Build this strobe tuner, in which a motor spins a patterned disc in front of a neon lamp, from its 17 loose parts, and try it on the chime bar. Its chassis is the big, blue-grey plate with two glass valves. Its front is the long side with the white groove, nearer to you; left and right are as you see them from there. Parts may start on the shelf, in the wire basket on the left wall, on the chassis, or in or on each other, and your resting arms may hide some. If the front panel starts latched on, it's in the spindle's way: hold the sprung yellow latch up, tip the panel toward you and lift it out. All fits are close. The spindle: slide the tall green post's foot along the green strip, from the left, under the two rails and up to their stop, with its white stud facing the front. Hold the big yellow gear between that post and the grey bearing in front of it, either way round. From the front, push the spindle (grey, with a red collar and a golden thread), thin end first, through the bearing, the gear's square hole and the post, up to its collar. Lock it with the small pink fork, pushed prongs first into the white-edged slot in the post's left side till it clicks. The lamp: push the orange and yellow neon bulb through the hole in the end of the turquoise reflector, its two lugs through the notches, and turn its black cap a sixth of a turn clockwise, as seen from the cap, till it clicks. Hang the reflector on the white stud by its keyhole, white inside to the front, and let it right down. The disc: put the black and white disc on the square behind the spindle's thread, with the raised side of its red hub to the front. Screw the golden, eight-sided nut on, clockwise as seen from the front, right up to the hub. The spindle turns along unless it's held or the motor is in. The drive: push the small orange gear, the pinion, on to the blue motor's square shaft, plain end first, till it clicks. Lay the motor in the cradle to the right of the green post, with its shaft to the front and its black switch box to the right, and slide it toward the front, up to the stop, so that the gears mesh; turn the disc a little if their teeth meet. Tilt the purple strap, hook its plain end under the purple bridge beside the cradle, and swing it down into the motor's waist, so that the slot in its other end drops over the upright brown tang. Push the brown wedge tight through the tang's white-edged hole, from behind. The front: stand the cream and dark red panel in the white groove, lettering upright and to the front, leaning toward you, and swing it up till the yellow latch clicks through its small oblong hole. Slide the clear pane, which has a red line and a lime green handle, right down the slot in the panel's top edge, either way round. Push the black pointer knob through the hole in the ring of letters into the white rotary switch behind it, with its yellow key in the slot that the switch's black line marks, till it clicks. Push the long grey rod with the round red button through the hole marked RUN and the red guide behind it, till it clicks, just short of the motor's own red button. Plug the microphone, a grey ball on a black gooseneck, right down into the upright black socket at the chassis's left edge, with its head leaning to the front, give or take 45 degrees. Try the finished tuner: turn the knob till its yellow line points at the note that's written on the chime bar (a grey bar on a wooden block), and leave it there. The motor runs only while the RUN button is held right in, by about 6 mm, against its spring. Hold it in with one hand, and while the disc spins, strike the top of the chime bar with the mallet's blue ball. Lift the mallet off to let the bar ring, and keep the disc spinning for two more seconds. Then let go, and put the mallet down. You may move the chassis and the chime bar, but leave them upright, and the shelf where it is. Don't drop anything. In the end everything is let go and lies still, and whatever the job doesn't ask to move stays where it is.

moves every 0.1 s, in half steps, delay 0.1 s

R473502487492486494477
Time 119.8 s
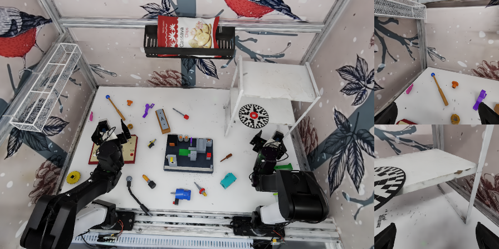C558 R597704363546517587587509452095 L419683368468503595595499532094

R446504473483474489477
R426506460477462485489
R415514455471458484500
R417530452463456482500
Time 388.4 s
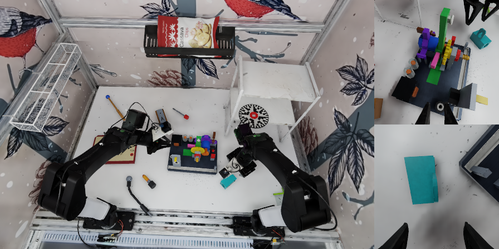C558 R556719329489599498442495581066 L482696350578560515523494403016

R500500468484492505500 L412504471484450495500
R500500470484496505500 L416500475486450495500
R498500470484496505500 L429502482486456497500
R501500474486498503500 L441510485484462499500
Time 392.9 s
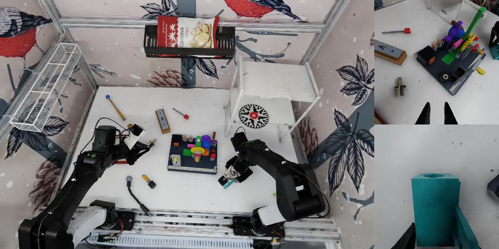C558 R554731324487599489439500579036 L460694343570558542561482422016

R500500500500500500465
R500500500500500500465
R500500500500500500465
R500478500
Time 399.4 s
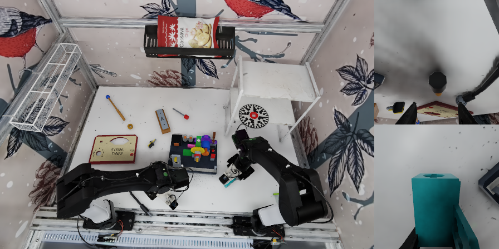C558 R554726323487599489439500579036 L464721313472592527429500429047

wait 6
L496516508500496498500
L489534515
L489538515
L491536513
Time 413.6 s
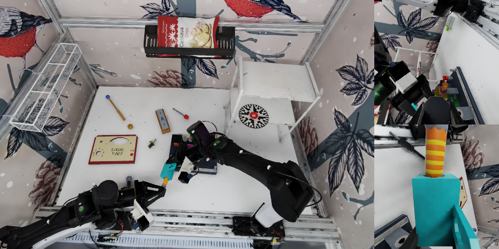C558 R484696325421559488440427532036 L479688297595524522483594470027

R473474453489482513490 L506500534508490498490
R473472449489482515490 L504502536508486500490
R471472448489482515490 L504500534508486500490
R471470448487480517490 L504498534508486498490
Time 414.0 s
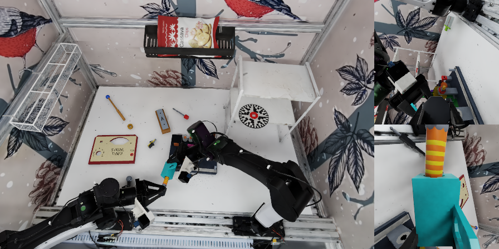C558 R485697326421561489439427533036 L480689298594525521482593469027

R471468446487480517490 L502496532508486498490
R469468446487480517490 L502496530508486498490
R469468446487480517490 L502494530508486498490
R469468444487480517490 L502494530508486498490
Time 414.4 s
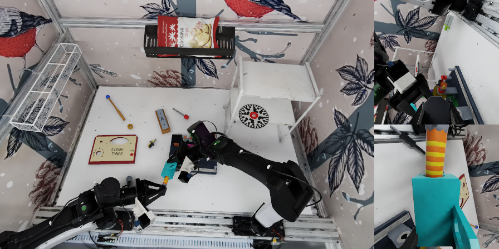C558 R485697326421561489439428533036 L480689299594525521482593469027

R469468444487480517490 L502494530508486498490
R469468446487480517490 L504494530508486498490
R480476461491486513490 L503494522506490498490
R498484496496498506490 L503490510504496496490
R500488502 L500492506
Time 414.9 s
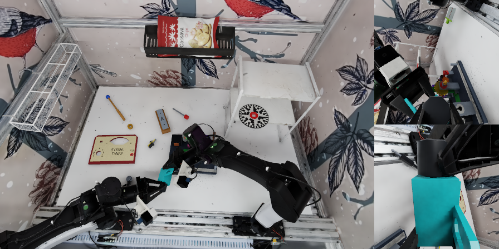C558 R481694319420555479441426531036 L480689302593525527483594471027

R498490502 L500494504
R498490500 L500494502
R500492498
R500494498
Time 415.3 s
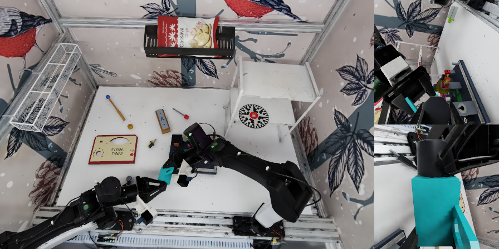C558 R481693319419554479442425532036 L480688302593524528484595472027

R500494498
R500494498
R500494498
R500494498
R500494498
R500496498
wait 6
L498512496501504516490
L496524492504510530490
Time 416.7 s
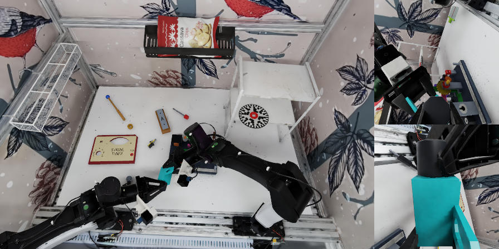C558 R481693319419554479442425532036 L480688302593524528484595472027

L494524494506512544490
L490524497507514552490
R498498498 L488524497507514556490
R496498498 L486522497507514558490
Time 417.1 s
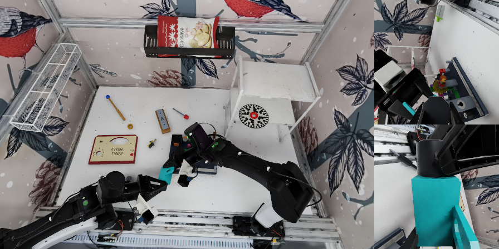C558 R481693320419554479442425531036 L480688302589539524467591476027

R496498498 L484522497509514558490
R496498498 L482522499509514558490
R496498498 L480518499511514555490
R496498498 L478514497511514553490
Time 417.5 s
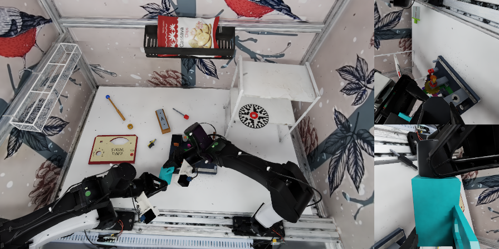C558 R481693319419554479442425531036 L480689302576562519441579483027

R496498498 L476512499511516555490
R496498498 L474512499511516555490
L474512499511516557490
L474512499511516555490
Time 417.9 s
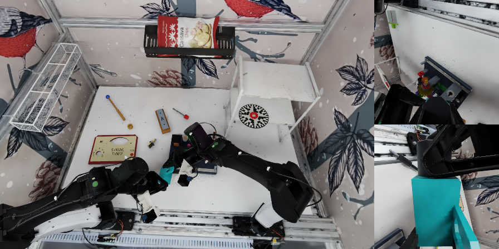C558 R481693319419554479442425531036 L480689302560578517422562491027

L472510500511516557490
L472508502509516556490
L470508502509516558490
L470506504509516558490
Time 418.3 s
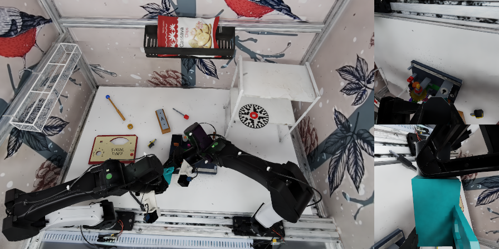C558 R481693319419554479442425531036 L480689302542589515410543499027

L478508503508512544490
L484508503508512530490
R504508498496502496490 L492510502507512520490
R506510496494502494490 L496510502507512518490
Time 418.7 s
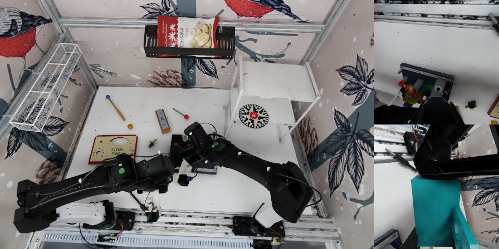C558 R480691320417552479444422528036 L479688302528595516404528501027

R508512496494504492490 L496508500505512516490
R508514496492504492490 L496508500505514512490
R508514496493504490490 L498510502505514512490
R508516498493504490490 L498510502505514512490
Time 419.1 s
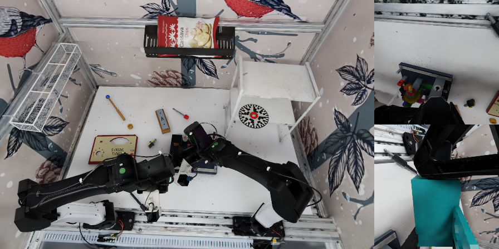C558 R480691320417551479445422528036 L479687302527595516404527500027

R508516498491504490490 L498510502504510498490
R508516498493504490490 L498508502501504484490
R508516496493504490490 L500514500501506488490
R508514498494504492490 L500512500502506494490
R506510500496504494490 L498510502
R504508502 L498510504
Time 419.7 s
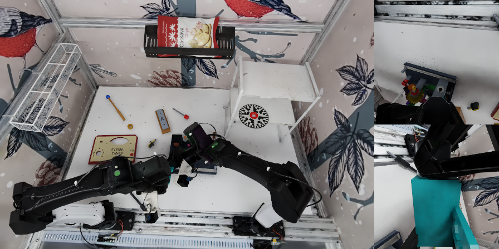C558 R480692319418553478443424531036 L479688302533593516406533502027

R504506502 L498510504
R504506502 L498508504
R502504502 L496508504
L496506504
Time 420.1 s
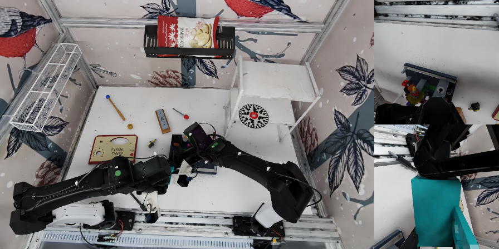C558 R481692319418554479442425532036 L479689302533593516406533502027

L496504502
L498502500
L498502500
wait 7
L498502500500500500490
L500500500
L500500500500500500520
L500500500500500500520
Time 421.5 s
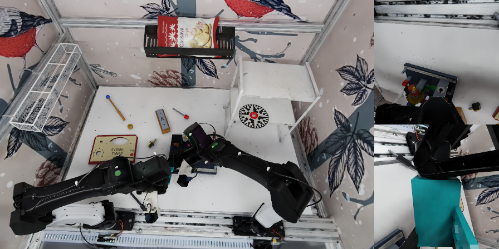C558 R481693319419554479442425532036 L479689302534593516406534503028

L500500500500500500517
L488506497496498506500
L486506497496498506500
L488506497496498506500
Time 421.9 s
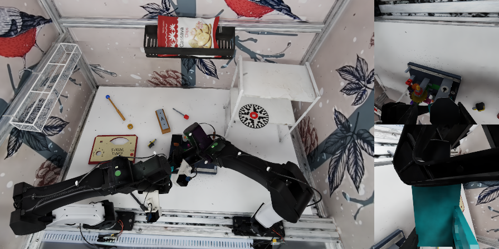C558 R481693319418554479442425533036 L481688303536592517407536504045

R509498524496506498490 L488504497496498506500
R519496549488518497490 L488504497496498506500
R526492571482528493490 L488504497498498506500
R531490586477538489490 L488502493
R535498590477548481490 L491500486
R541512582473552475490 L493500484494502500500
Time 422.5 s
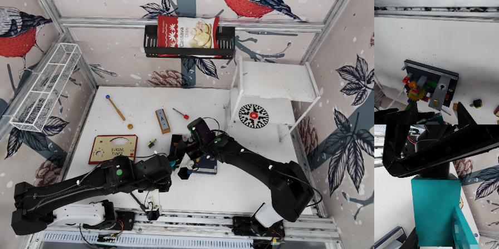C558 R483688325416551482447429546036 L480689304533592519406533503045

R544520572470554472490 L495498486494502500500
R548518571474558469490 L497498488
R552514569478562467490 L497498490
R556508565480564465490 L502496492
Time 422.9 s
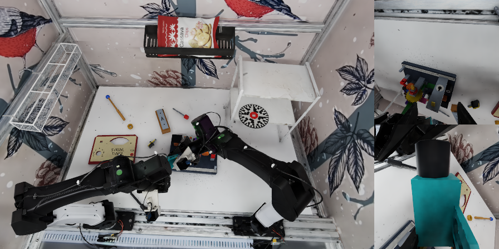C558 R486689328417554485451442565036 L479689304532593518405532503045

R559502559482564465490 L502496496
R561500555484562463490 L504496498
R565504551484562459490 L496472494
R569508548484562457490 L487444491502498498500
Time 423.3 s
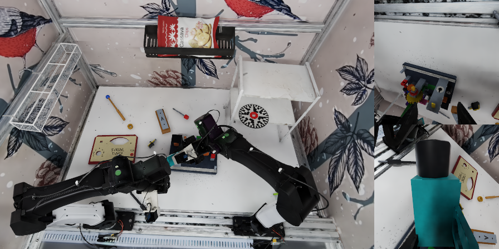C558 R491687330423563494461459583036 L479689302533593516406533503045

R572512542483562455490 L510440501514490491500
R576514538485560453490 L531456516523482489500
R578514536487558451490 L550482531531474488500
R580514534487556449490 L567488546537466484500
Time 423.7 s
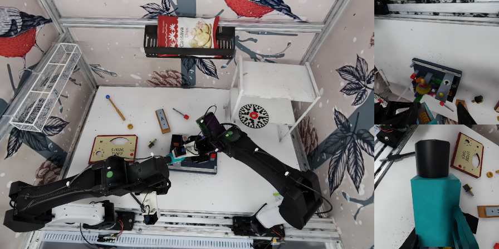C558 R498687331433574501475476594036 L481681301537590523407537503045

R582518530489552447490 L583488556541464480500
R586522529489550443490 L590486561543462476500
R590532535487546439490 L592490563545460474500
R592542541486544437490 L592490563546460471500
